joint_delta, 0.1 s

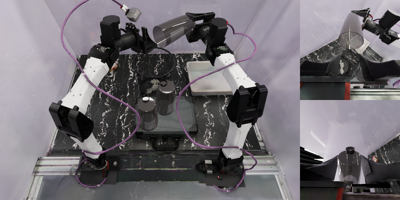R joints 11 115 108 5 -8 91, 598 -120 374, 94 33 -3, -3 -1 -100, 76. L joints -18 98 105 -20 30 -10, 446 61 379, 64 -74 -20, -69 -67 28, 66. Camera -124 31 855, 50 3 -86, 3 -100 -2

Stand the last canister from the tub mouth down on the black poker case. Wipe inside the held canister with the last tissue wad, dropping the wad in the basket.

R501493494499502495459 L502498495498496498499
